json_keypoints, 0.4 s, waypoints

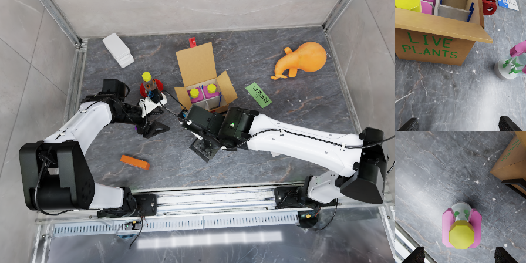R 177 30 146, 19 23 -96, 76 -65 0, 68. L 276 170 109, 7 -76 -64, -93 -29 24, 73. Camera -21 53 804, 34 0 -94, -5 -100 -2
{"right": {"points": [154.4, 2.4, 260.5, 143.5, 58.3, 146.1, 210.7, 1.4, 145.7]}, "left": {"points": [267.1, 261.7, 186.1, 232.6, 156.6, 120.2, 319.2, 183.6, 97.9]}}

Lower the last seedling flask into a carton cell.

{"right": {"points": [156.9, 3.4, 250.7, 144.4, 56.7, 135.2, 211.7, -0.5, 135.3]}, "left": {"points": [269.1, 263.6, 184.8, 236.4, 160.3, 115.0, 322.2, 191.3, 92.3]}}
